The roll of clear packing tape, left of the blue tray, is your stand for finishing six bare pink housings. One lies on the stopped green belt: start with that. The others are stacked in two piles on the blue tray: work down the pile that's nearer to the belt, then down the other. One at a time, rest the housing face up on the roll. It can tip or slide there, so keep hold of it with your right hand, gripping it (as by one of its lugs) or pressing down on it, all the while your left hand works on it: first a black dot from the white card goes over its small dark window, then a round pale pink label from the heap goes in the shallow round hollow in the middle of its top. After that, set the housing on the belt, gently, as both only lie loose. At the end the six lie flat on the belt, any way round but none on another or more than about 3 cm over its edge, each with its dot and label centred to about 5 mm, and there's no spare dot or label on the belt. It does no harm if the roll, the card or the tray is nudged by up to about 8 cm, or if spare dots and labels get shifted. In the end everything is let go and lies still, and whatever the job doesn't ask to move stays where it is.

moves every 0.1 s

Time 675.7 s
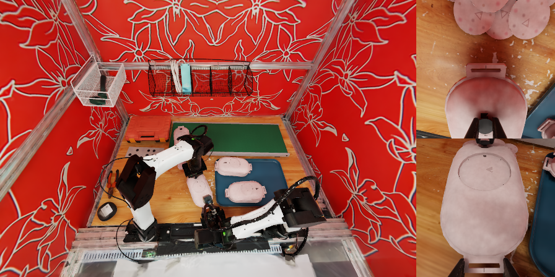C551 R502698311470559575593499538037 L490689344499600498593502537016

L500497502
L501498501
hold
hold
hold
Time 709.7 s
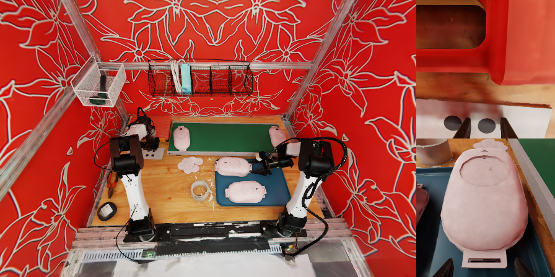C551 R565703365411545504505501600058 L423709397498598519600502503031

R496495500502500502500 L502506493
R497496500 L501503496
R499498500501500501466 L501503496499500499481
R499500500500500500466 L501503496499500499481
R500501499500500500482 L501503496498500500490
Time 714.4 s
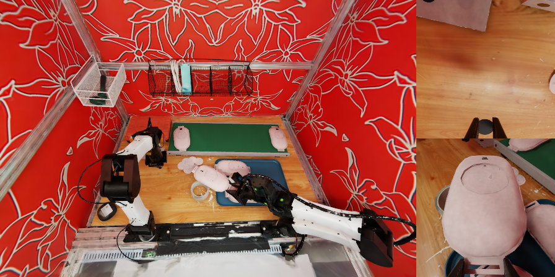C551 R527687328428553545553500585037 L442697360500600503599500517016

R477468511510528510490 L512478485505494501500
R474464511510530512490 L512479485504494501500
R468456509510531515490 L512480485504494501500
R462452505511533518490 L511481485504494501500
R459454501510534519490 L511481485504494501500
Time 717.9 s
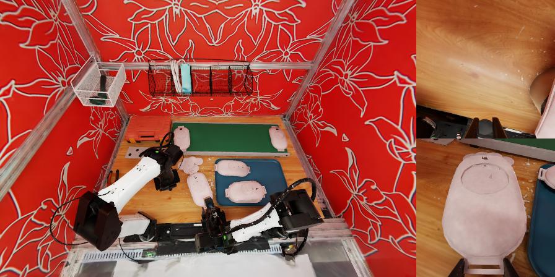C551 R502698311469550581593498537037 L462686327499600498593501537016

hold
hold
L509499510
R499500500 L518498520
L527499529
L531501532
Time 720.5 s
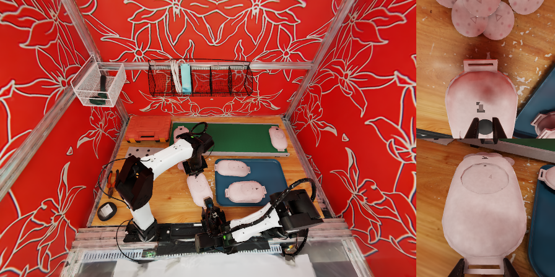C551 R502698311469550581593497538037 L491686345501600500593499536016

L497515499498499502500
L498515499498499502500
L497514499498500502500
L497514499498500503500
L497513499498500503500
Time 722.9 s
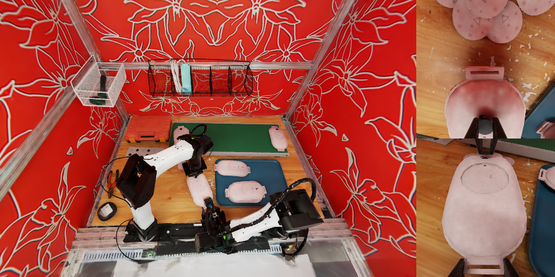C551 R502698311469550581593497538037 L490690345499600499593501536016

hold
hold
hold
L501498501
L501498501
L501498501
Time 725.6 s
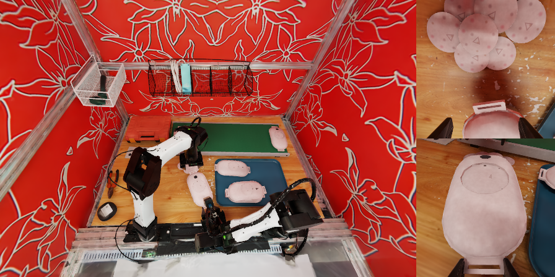C551 R502698311469550581593497538037 L484691357497600496599503512066

L489508538503529499500
L490507535503526499500
L492506530503523499500
L496507522502518499500
L498508517502513499500
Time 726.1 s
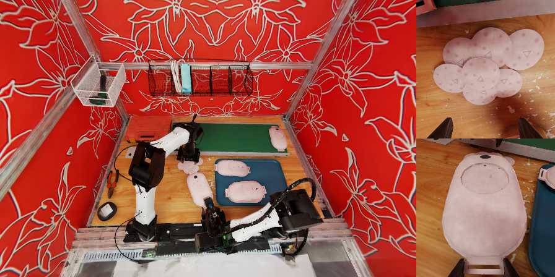C551 R502698311469550581593497538037 L480696366497600497599503486066

L499509514502509499500
L499507512502507499500
L498507511502505499500
L498507510502504499500
L498508509501504499500
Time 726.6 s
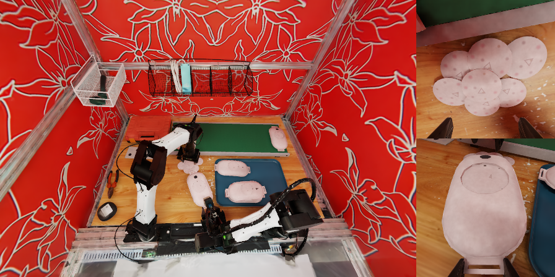C551 R502698311469550581593497538037 L480699368497600498598503479066

L497510508501504499500
L497509506
L497506504
L498504503
L498503502
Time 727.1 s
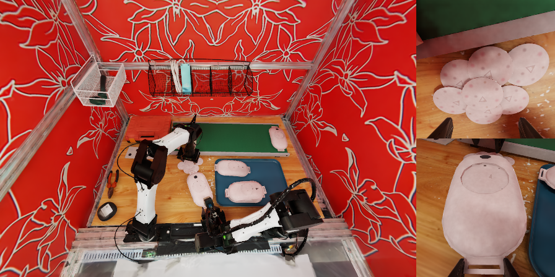C551 R502698311469550581593497538037 L480700370497600500597502477066

L498503501
L498503501
L498503500
L499502500
hold
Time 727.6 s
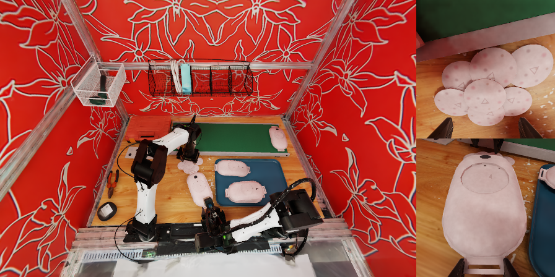C551 R502698311469550581593497538037 L479701370497600499597502476066

hold
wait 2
L500505500
L500510501
L499515501
L499516501
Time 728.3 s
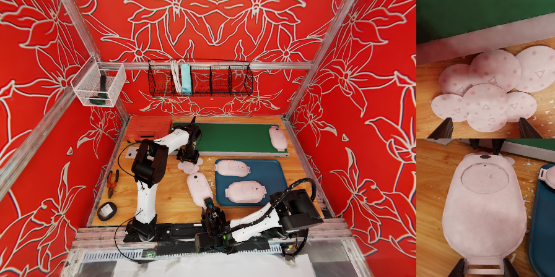C551 R502698311469550581593497538037 L478704370497600499597503476066

L500511502
L501508502
L501507503
L501506501
L501507501
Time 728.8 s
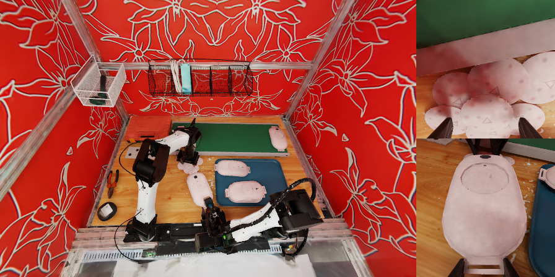C551 R502698311469550581593497538037 L478707370497600499597502476066

L501508500
L501509500
L500510500
L501507501
L501506501
L501506500
L501506500
L501506500
L501506500
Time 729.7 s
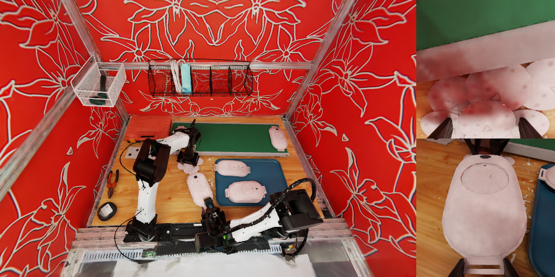C551 R502698311469550581593497538037 L478709370497600499597502476066

L501506500500500499477
L500505501500500499477
L502505500499500498487
L504505499499500498494
L504505499499500498494
L504505499499500498494
L503505499499500498504
L504505499
L504505499
L504505499
L504505499
L504505499
L504505499
L503505499
L504505499
L504505499
L504505499
L504505499
L504505499
L503492498
L504479499
L504460496499499498500
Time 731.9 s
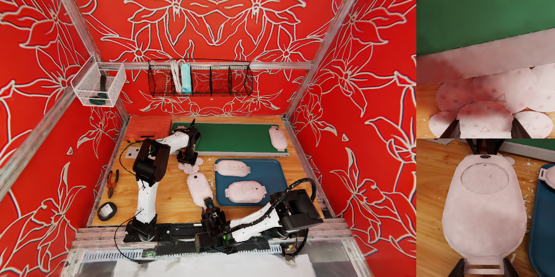C551 R502698311469550581593497538037 L478708371496600500597503476049

L504442494500498498500
L504435479502491498500
L503432463503485498500
L503443451503480499500
L503459445502478499500
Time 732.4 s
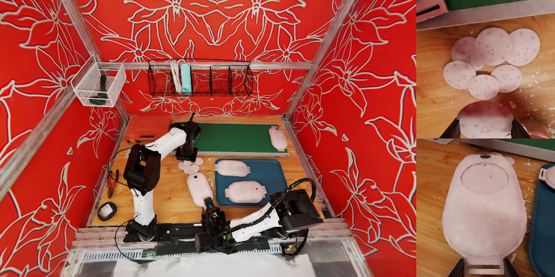C551 R502698311469550581593497538037 L479692365499600503599502486049

L501476452501479500500
L501483455501478500500
L503482457503476500500
L504481462505478500490
L508479464506478499504
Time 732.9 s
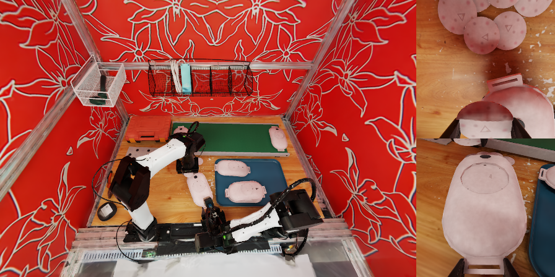C551 R502698311469550581593497538037 L482688346498600502599502510049

L511480464506477500500
L512483463505478500500
L518485468504481500500
L520487477503483500500
L520488484503486501500
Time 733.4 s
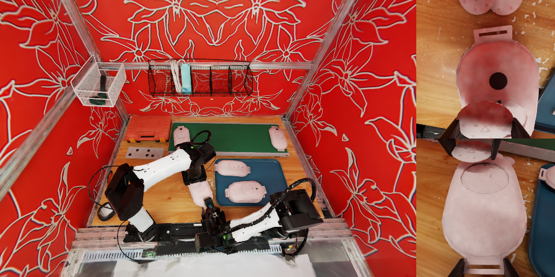C551 R502698311469550581593498538037 L491686334497600504596501527049

L519488488503488501500
L516488492503490501500
L508489495503492501500
L502492498503494501500
L498495500503495501500
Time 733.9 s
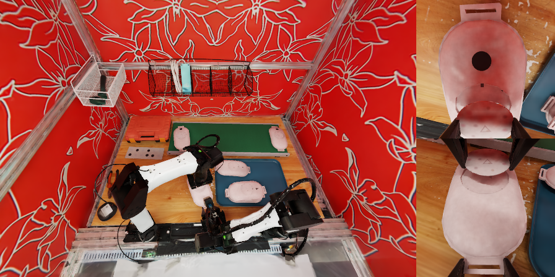C551 R502698311469550581593498538037 L496687331497600505594501534049

L498497500502497501500
L498499499502498501500
L497501498
L497502498
L498500499
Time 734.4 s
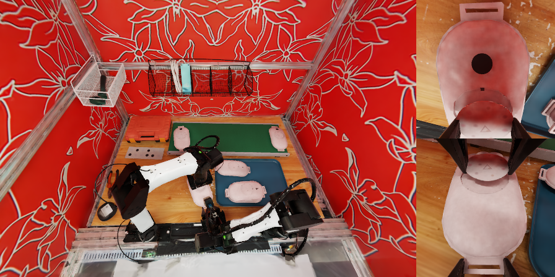C551 R502698311469550581593498538037 L496688332497600505594501535049

L498499499
L498499499
L497499499
L497498499
L497498499
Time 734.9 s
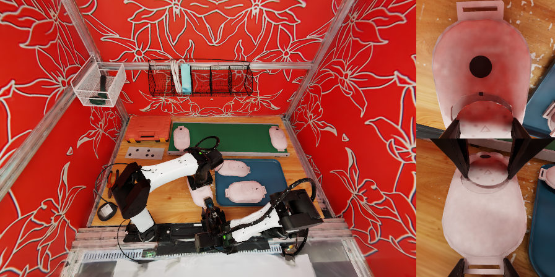C551 R502698311469550581593498538037 L497690332497600505594501535049

L497497499502499502490
L497496498502499502504
L497495499
L497495498
L497495498
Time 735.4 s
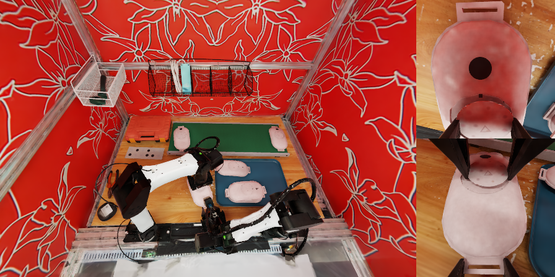C551 R502698311469550581593498538037 L497690332497600506593501536049

L497495498
L497495498
L497495499
L499495499
L500495500
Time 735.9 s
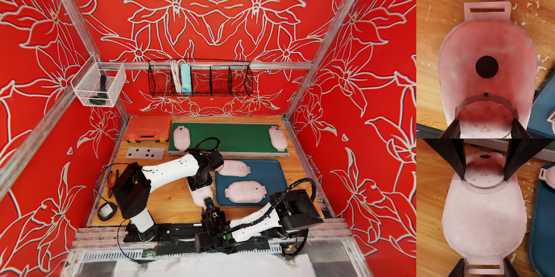C551 R502698311469550581593498538037 L495690331494600506593503536049

L501495500
L502496501
L502496501
L502497501
L502498501
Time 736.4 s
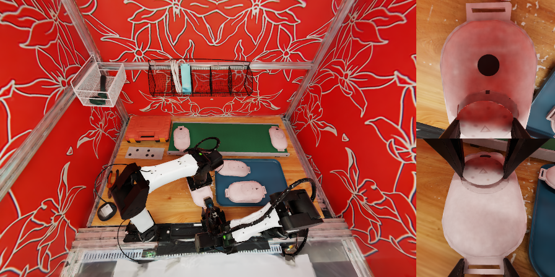C551 R502698311469550581593498538037 L495689331495600507593503536049

L502499501
L502499501
hold
hold
hold
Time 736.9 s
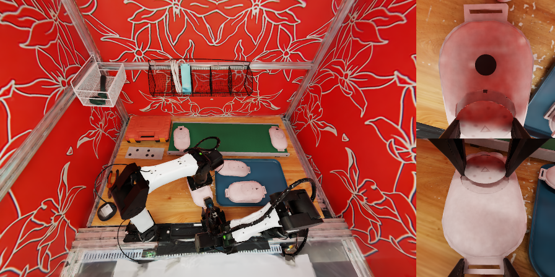C551 R502698311469550581593498538037 L496689331495600507593502536049

hold
L501502499
L502504497
L501504497
L501504498
L499504500
L499503500
L499503500
L499503500
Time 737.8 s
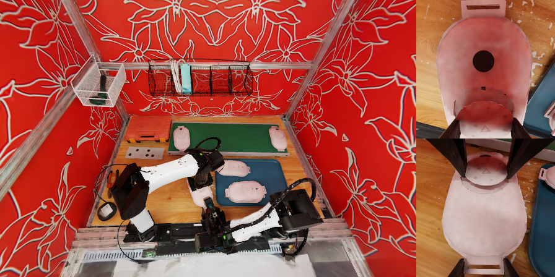C551 R502698311469550581593498538037 L496689331496600507593502536049

L499503500499499500490
L499503499499499500504
L499503499
L499503498
L499503499
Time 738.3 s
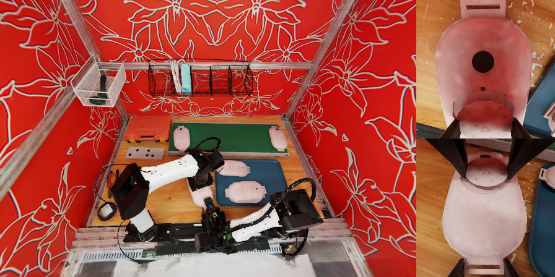C551 R502698311469550581593498538037 L496689331496600507593501536049

L499502498
hold
hold
hold
L500501500
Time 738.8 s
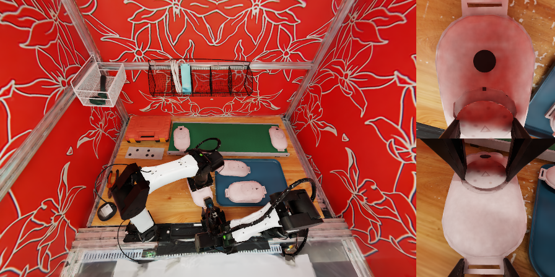C551 R502698311469550581593498538037 L496690330496600507593502536049

L499502501
L499502501500500500514
L499501501500500500509
L499500501500500500505
hold
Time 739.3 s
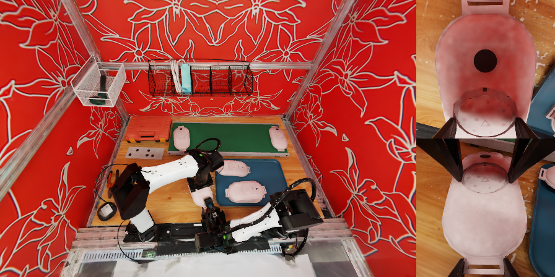C551 R502698311469550581593498538037 L496690330496600506593502536059

hold
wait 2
L499491501
L498482500
L484480497
L471480494
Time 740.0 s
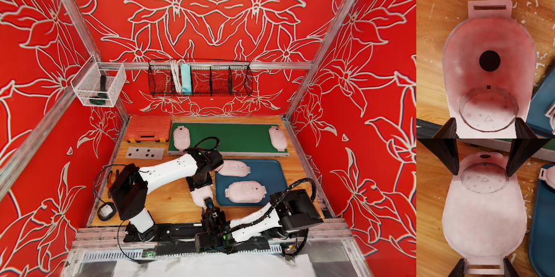C551 R502698311469550581593498538037 L494687331496600507593501537059

L466485493
L460493488499502502472
L458498487497503502472
L460500487497503502486
R500493501502500501490 L460498487496504501500
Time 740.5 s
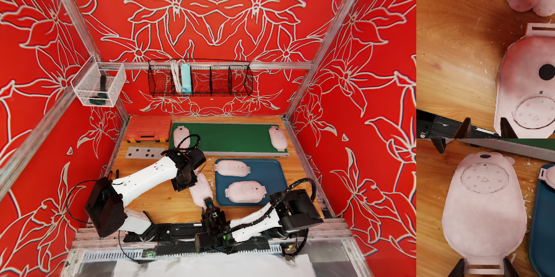C551 R502698311469550581593498538037 L479684328497600507592500540031

R500487501 L460499487496504500500
R500483502503500501490 L462500487495505500500
R499471504505500502490 L461500486494505500500
R499459507507500503490 L461500485493506500500
R500458508508501503490 L469501486494506500500
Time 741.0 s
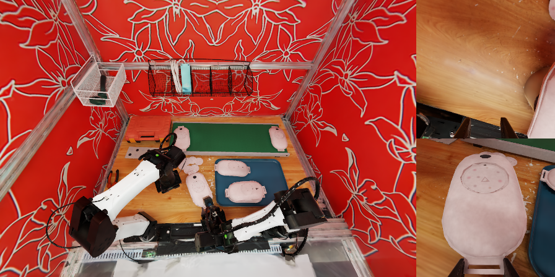C551 R502694310467552579592498540037 L462684325499600503591500542031

R505454518510503504490 L483501488495507500500
R512454528512505503490 L495500492496507500500
R513462527511505502490 L499500495497505500500
R520470532511506501490 L499500496498504500500
R526480536511506500490 L499500496498503500500
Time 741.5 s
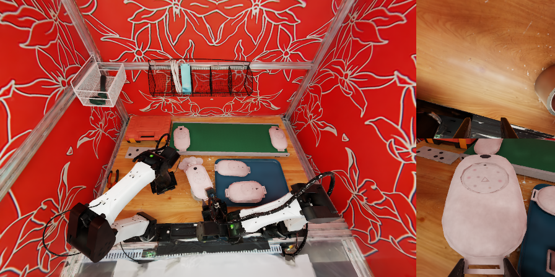C551 R504684317466549581592500538037 L460684323500600500593500538031

R524486532510506499490 L499500497
R523484534509506501490 L499500497
R520483534508505503490
R524484539507506503490
R526484544507507503490
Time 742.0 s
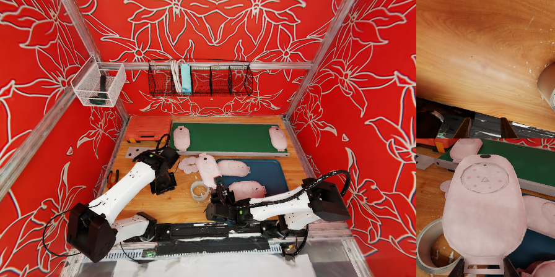C551 R514684331473548584595496532037 L459684322500600499593501536031

R516484530507505504490
R516485529506504504490
R518485532506504503490
R515485527506504504490
R518485530506505504490
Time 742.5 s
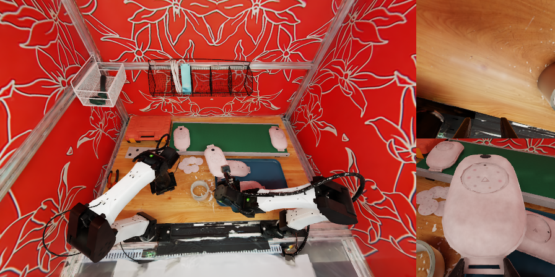C551 R521684342477548585596496528037 L459684322500600499593501536031

R518485531506505504490
R524486536506505504490
R527485539507507504490
R526486537507505504490
R524485535506505504490
